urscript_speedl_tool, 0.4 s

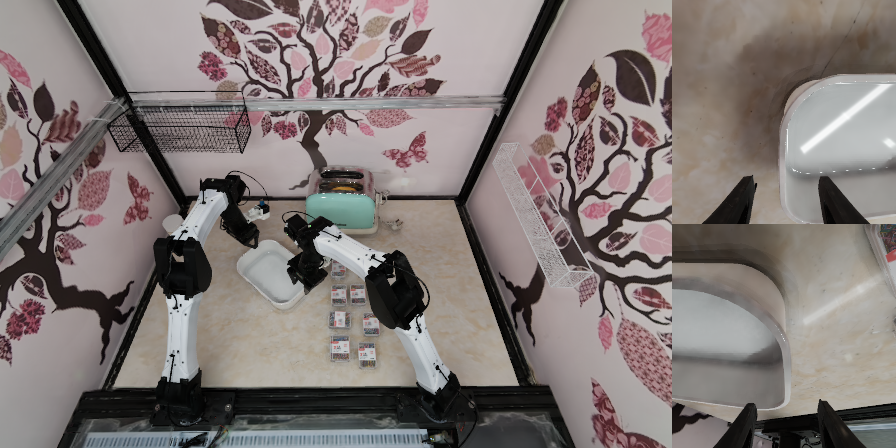R -110 801 427, -30 94 -15, 75 13 -65, 46. L -294 798 588, 16 99 -1, 76 -13 -64, 45. Camera 899, -1 77 64, 100 1 0

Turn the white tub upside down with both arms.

speedl(in_tool([0.025, -0.001, 0.075, 0.00, 0.00, 0.00]), a=5) # right
rq_move(131) # right
speedl(in_tool([-0.011, -0.012, 0.077, 0.01, -0.23, -0.02]), a=5) # left
rq_move(134) # left
